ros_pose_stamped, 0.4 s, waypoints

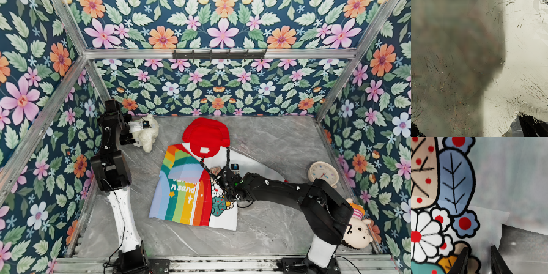R 277 -50 25, 36 0 -93, 2 -100 1, 27. L 584 440 69, 48 -5 -88, -87 -19 -46, 93. Camera -94 77 902, 61 -1 -79, -1 -100 0
right_pose: {position: {x: 0.2766, y: -0.0498, z: 0.0248}, orientation: {x: 0.983, y: 0.012, z: 0.182, w: 0.003}}
right_gripper: {position: 0.0269}
left_pose: {position: {x: 0.5835, y: 0.4399, z: 0.0690}, orientation: {x: -0.745, y: 0.620, z: -0.205, w: 0.138}}
left_gripper: {position: 0.0933}

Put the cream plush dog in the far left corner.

right_pose: {position: {x: 0.2772, y: -0.0501, z: 0.0269}, orientation: {x: 0.983, y: 0.014, z: 0.184, w: 0.002}}
right_gripper: {position: 0.0000}
left_pose: {position: {x: 0.5864, y: 0.4392, z: 0.0757}, orientation: {x: -0.743, y: 0.618, z: -0.214, w: 0.144}}
left_gripper: {position: 0.0940}
